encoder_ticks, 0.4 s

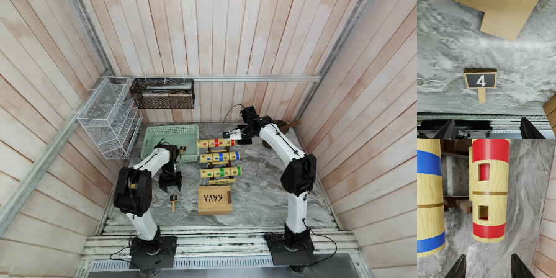R joints 21 119 116 -59 -7 -76, 470 -107 183, 38 29 -88, 91 8 42, 43. L joints -12 102 71 -77 7 -15, 234 236 77, -32 -4 -95, 8 -100 2, 61. Camera -118 62 904, 63 -1 -77, -2 -100 0
2283,3408,3366,1381,1966,1184,43,1916,3210,2858,1177,2124,1873,61

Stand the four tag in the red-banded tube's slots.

2283,3408,3366,1381,1966,1184,44,1919,3215,2853,1169,2116,1873,62
